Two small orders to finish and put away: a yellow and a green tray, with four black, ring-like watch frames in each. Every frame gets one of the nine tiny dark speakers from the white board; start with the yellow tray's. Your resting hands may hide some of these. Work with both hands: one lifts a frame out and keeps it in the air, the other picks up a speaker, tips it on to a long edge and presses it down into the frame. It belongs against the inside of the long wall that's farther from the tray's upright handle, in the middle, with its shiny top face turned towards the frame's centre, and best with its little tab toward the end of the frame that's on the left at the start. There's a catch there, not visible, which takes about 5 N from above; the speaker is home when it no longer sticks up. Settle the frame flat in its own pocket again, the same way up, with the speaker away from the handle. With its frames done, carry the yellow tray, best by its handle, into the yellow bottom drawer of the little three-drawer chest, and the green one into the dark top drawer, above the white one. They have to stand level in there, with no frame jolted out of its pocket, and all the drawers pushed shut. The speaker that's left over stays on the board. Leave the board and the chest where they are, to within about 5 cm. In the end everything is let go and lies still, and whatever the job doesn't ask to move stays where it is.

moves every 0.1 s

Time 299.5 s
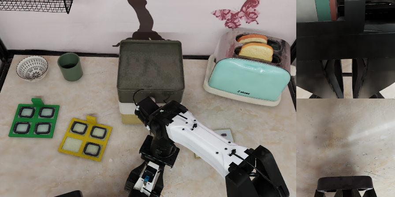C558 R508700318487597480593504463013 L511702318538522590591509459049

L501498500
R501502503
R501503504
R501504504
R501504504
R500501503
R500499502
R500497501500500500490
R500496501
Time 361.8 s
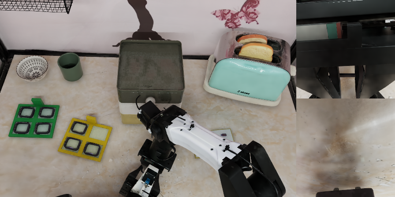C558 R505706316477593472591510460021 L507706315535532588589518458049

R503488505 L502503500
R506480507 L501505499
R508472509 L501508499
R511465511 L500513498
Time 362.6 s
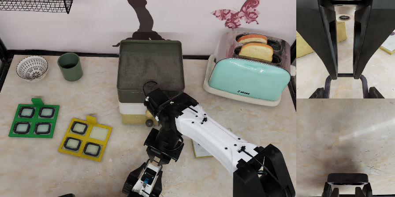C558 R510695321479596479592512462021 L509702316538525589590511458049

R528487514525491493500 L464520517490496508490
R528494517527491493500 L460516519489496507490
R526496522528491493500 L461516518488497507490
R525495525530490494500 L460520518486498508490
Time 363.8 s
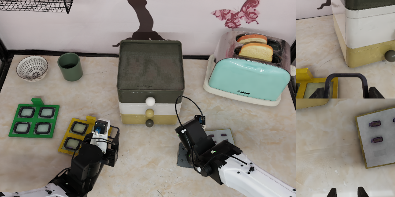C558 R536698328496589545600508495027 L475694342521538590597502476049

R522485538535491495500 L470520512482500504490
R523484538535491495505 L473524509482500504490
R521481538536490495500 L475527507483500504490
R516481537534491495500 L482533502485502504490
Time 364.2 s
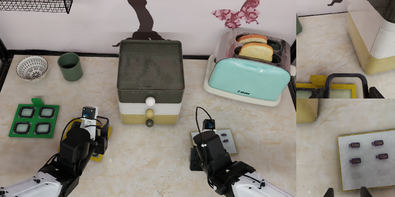C558 R545702332496576565600501504033 L467693348519543588598499480049

R512482535533492496500 L487539499486503505490
R504485531526494498500 L492543497487503505490
R500489526519496500500 L495542496488503505490
R498492521514497500500 L495536496490502504490
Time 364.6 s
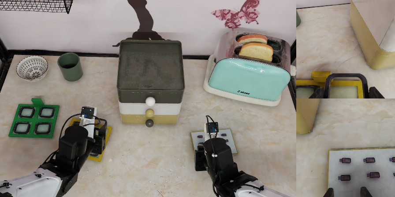C558 R548704337494564577599497510033 L465698349519548586598499479049

R498491517511498501500 L495529496492502503490
R498494513508499501500 L494528496492501503490
R498496511507499501500 L494530495492501503490
R498499509506499501500 L494532494491501504490
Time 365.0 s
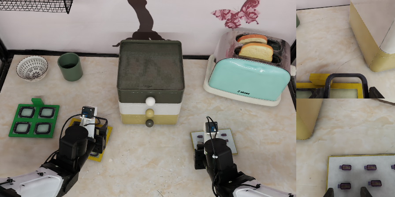C558 R548705339494561579599496511033 L465698350520546586598498479049

R499501507505500501500 L494533493491501504490
R499501508504500501500 L493534492490501504490
R498497508505500501500 L493533492490501504490
R498494508505500501500 L493532491490501504490
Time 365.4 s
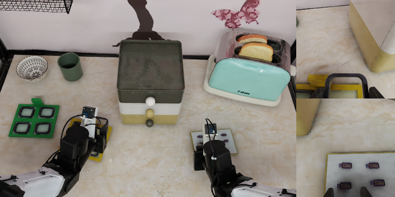C558 R548708339494561579599496511033 L466699351520546587598498479049

R499492507505500501500 L492531491490501504490
R499493507504500501500 L492531491490501504490
R499493506504500501500 L492532490489501505490
R499494506504500501500 L492533490489501505490
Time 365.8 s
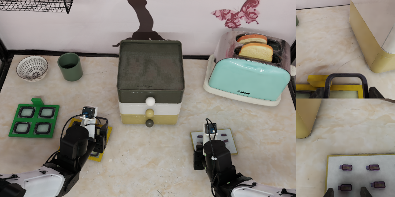C558 R548707340493559580599497511033 L465701351520547586598499478049

R500495505503500501500 L493529490490501504490
R500497504 L495522491492501503490
R501498502 L498512494495501502490
L500505497
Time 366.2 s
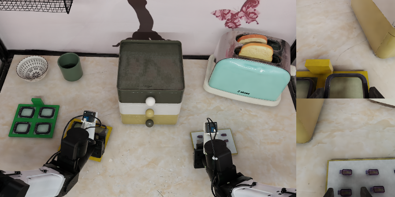C558 R548706341493558581599497510033 L464707348519554582597500478049

hold
hold
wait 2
R499503501 L500502501
R498507502 L499506501
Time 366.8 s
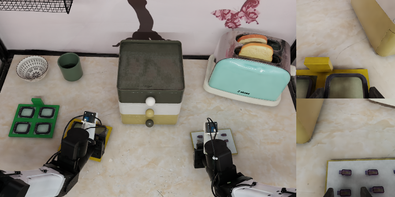C558 R548707341493558581599497510033 L464708348519555582597500477049

R498510503 L499508501
R497509503 L499507502
R497504503 L500501504
R498502503 L501499505503500499490
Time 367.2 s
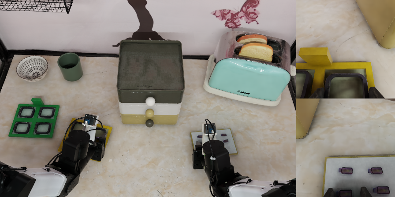C558 R548710341494559581599497510033 L463712347518557580597501477049

R498502502 L501498505504500499490
R498502501 L501499504503500499490
L500500504503499499490
L500501503
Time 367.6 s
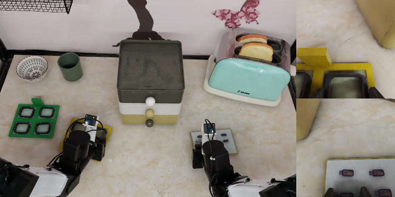C558 R548710342493558581599497510033 L463713348519556581597501477049

L500501503
L500499502
R499502499
R500502499
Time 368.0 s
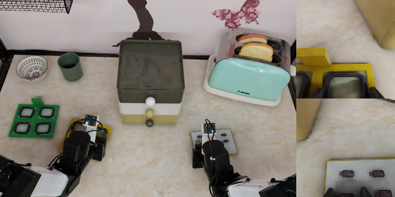C558 R547710342493557582599497510033 L463713348519555581597500477049

hold
hold
hold
hold
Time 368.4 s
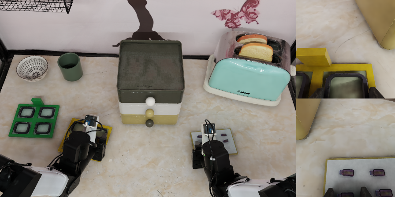C558 R547711342493558581599497511033 L463713348519555582597500477049

hold
R500500500500500500485 L500499501501500499514
R500501500500500500485
R500501500500500500483 L500500501500500499511
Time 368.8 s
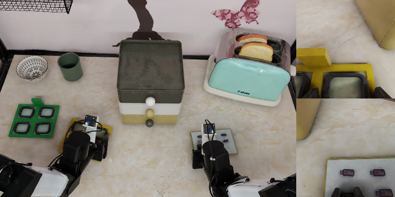C558 R547711342493558581599497511016 L464713348519554582597500477061

R500501500500500500491
R500501500500500500494 L500497501
R500501500500500500495 L500494501
R500497500 L499490500
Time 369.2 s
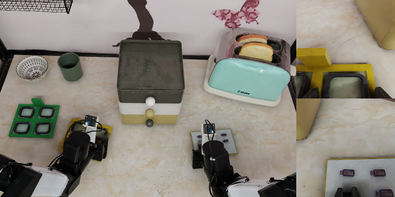C558 R547711342493557582599497511013 L463713348519554582597500477061

R500494499 L499486500
R500485497497501500490 L497480500
R501477495494502501490 L496474501
R499468493490504502490 L488477503
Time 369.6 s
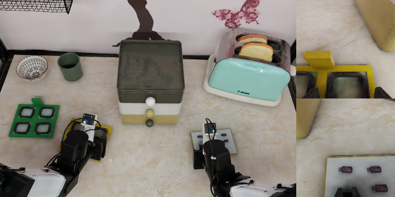C558 R548707341494560580599497510013 L462710348518554582598500478061

R497464493487506503490 L480481505
R494471486481508502490 L473487507
R493480477476509502490 L472490507500503501500
R490488470472510501490 L475491506500505501500
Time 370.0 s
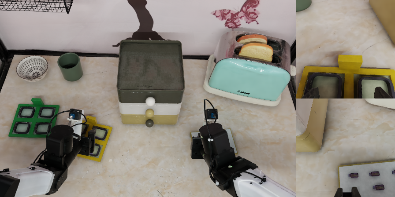C558 R544695341494569572600503504013 L452708350516555582598499482061

R492491467472511500490 L480491506501506501500
R497495471478509500490 L489490504501507501500
R499498472480509499490 L496491504502506501500
R500501474481508499490 L500493504502506500500
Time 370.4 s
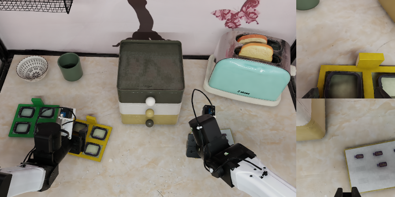C558 R541692336498581558600505496013 L446708351517556581598499480061

R496496478483507499490 L500493504502505500500
R495493482486506500490 L498494505502504500500
R498495485490504500490 L500494505502503500500
R498496486491504500490 L502496505502503500500
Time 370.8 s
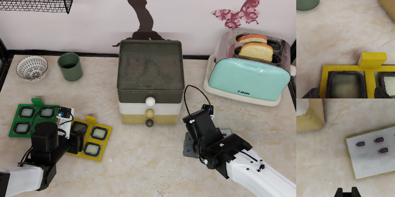C558 R540691333500587549599505490013 L445708351518556581598499478061

R497495486491503500490 L502498505502503500500
R495492488491503500490 L502499505502503500500
R494490489491503500490 L501500505
R496492489492503500490 L501498505502502501500
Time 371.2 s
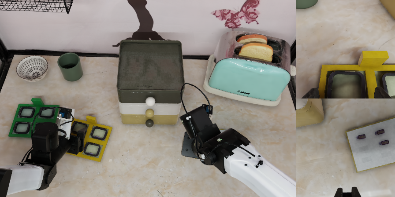C558 R538689332500590543599506487013 L445710351519556581597499478061

R498495490494502499490 L502497504
R500497491495501499490 L502495504
R500497493497501499490 L502495504
R499495495 L501495504
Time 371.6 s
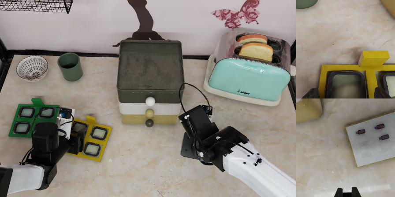C558 R538690330501592540599505486013 L445710351519556581597499478061

R499494496 L502495504
R499495497 L502495504
R500497498 L501495504
R501498498 L501496503
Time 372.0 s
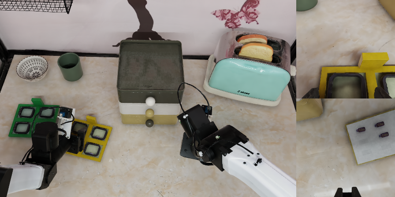C558 R538689329501592539599505485013 L445709352519555581597500477061

L501497502
hold
R500498502
R500498502
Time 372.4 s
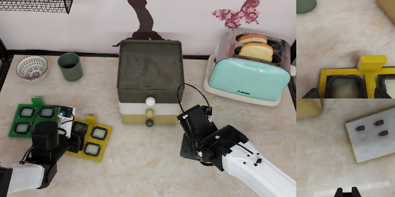C558 R538688329502592538599504485013 L446709352520555581597500476061

R500498502
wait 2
R497497496494503501490 L500504500
R493495490488505502490 L500508501
R488496484482507502490 L500511501
R488502475476508502490 L500512501
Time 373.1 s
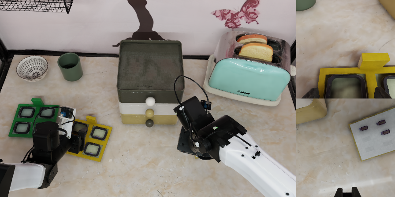C558 R534684330501594533598506480013 L446711353520555581597500476061

R489506468472510502490 L500510501
R491506466470510502490 L500507501
R495506470476508501490 L500505500
R496506471478507501490 L500504500
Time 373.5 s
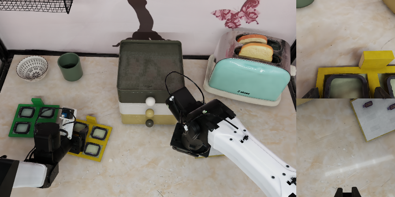C558 R531683326500599514596504471013 L446713353520555581597500476061

R497505472479507501490 L499503499
R495504475480506501490 L499504498
R495505478483505501490 L499504498
R497505479484505501490 L499504498
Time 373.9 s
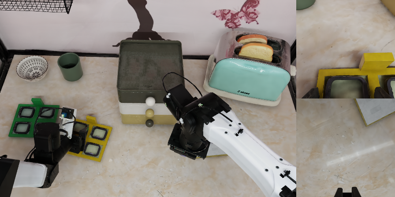C558 R529683323498600501594502466013 L446712354520554582597500476061

R497504479484504501490 L500504497
R496503481484504501490 L500504497
R496503481484505500490 L500503497
R498504483486504500490 L500503497
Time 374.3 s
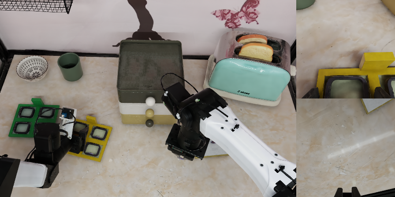C558 R527682321496600492593501462013 L446713353520554582597500476061

R500505485489503499490 L500503497
R502505487491502499490 L500502498
R502505489492501499490
R502505490493501499490
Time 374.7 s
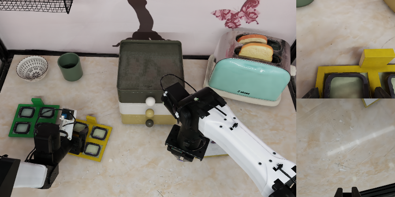C558 R527682319496599489592499461013 L446713353520555581597500476061

R502505491493501499490
R502505493495500499490
R501503495496500500490
R501501497
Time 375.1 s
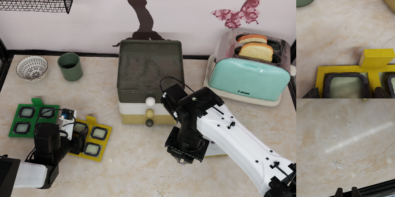C558 R527683318497599485592497461013 L446713353520555581597500476061

R501501498
hold
hold
hold
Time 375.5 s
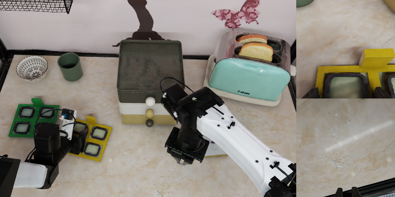C558 R527683317497599484592497461013 L446713353520555581597500476061

L499500500500500500490
L499500500500500500490
L500500500500500500482
L500500500500500500487
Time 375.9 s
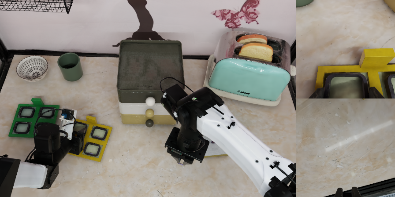C558 R527683317497599484592497461013 L446713353520555581597500476049

L500500500500500500485
L500500500500500500485
L500496500500500500485
L500492500
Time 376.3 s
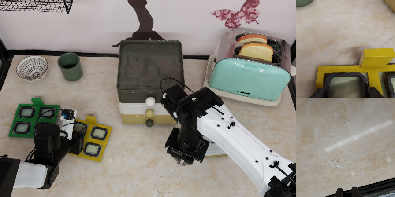C558 R527683317497599483592496461013 L446713353520555581597500476049

R497501502 L499481497
R493501503 L498470494
R490502505 L505463490502500499490
R488500506 L511463486503501499490
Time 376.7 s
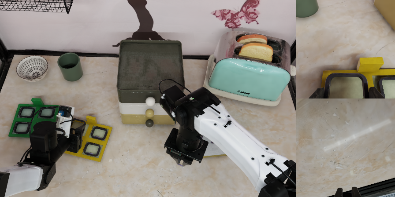C558 R527685317498598482592495461013 L446705352521552583597500476049

R486497507 L523478480503502498490
R485495507503500502490 L532490477503502498490
R488495506503501501490 L529496481503501498490
R488496506 L528491486506499498490
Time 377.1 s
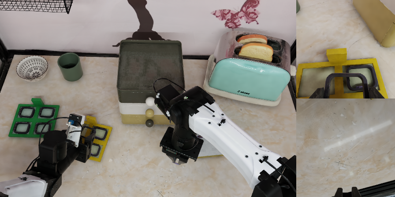C558 R524686318498598482592495462013 L456705343526553581595499470049

R488496506 L529482490510498497490
R488496506 L531479491512498496490
R488496505 L533479489513499495490
R488497505 L532479490513498495490
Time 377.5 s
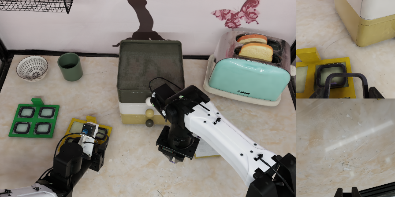C558 R521686320498598483592495462013 L468703338530547583594500466049

R488497504 L531481491513497495490
R488497504 L532484490512497495490
R488497504 L532487489511497495490
R488497504 L530487489511497495490
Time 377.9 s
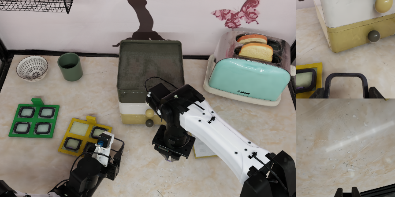C558 R519687321498599483592496462013 L481702332534538586593501463049

R488498503 L531486489511497495490
R488498503501501502490 L531486489511496494490
R488498503 L531485490511496494490
R488498503 L533483491511497493490
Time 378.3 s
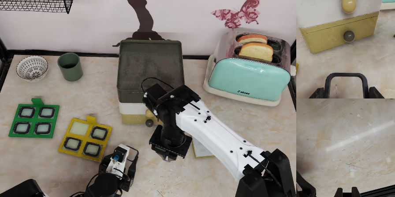C558 R517688321498598482592495462013 L493703325537532587592502460049

R488498503 L535480493512497493490
R487498504 L534480493511497493490
R489497504502501502490 L521483498509496494490
R489498505502502502490 L516484499508496495490
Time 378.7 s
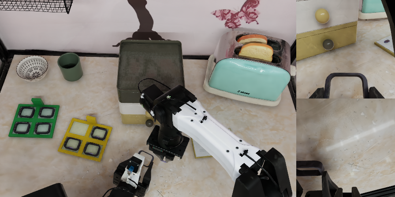C558 R515689321498598482592495462013 L503701321540524588591502458049

R489498504502502502490 L514486499507496495490
R489499504503501502490 L517488498506497496490
R489498504503501502490 L518489496506498497490
R490498504503501502490 L514490498505498497490
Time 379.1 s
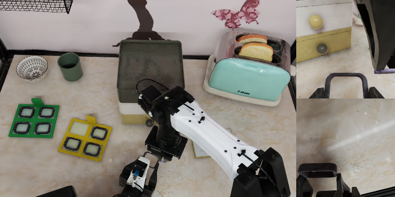C558 R514689321498598482592495462013 L508699320540519590591501459049

R491498504 L511491499504498498490
R490499504 L509491500504498498490
R489500503 L510491499504498499490
R488501503 L511493499504499499490
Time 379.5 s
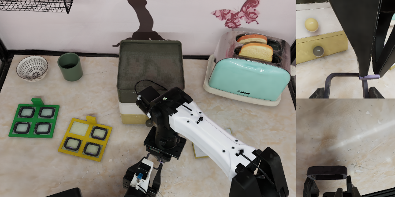C558 R513690321498598482592495462013 L510699319540516590591501459049

R487500504502501501490 L511493498504499499490
R489499504502502501490 L508494500503499499490
R491497504502502502490 L505493501503498499490
R493496503502502502490 L503493502
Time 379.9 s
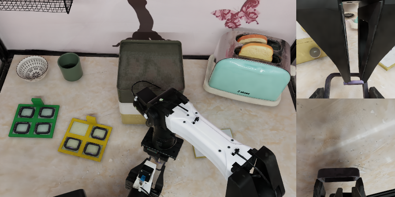C558 R512691321498598482592495462013 L512698318541515590591501459049

R494495504502501502490 L503494502
R494495503502501502490 L503495502
R494495503502501502490 L503495502
R495496503 L503495501
